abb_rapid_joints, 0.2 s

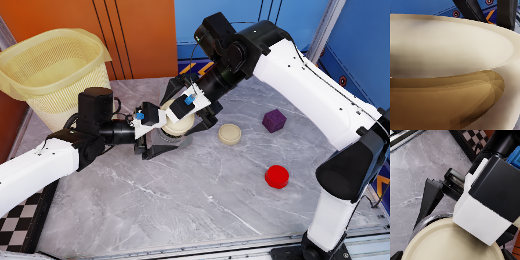R joints 35 104 115 -75 -39 -97, 270 10 294, -7 71 -70, 66 56 50, 83. L joints -23 81 51 2 53 45, 289 29 222, 17 -94 -29, -93 -5 -37, 84. Camera -108 13 714, 62 -7 -78, -11 -99 1
T_ROB_R: MoveAbsJ [34.9,104.1,114.9,-75.3,-38.8,-96.6], vmax, fine, tool0;
T_ROB_R: g_MoveTo 83.4;
T_ROB_L: MoveAbsJ [-23.5,81.1,50.9,2.3,52.7,45.2], vmax, fine, tool0;
T_ROB_L: g_MoveTo 83.6;

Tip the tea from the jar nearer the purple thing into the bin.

T_ROB_R: MoveAbsJ [34.9,105.2,115.8,-78.8,-40.8,-96.9], vmax, fine, tool0;
T_ROB_R: g_MoveTo 42.8;
T_ROB_L: MoveAbsJ [-23.5,81.2,51.3,2.3,53.2,45.5], vmax, fine, tool0;
T_ROB_L: g_MoveTo 43.2;
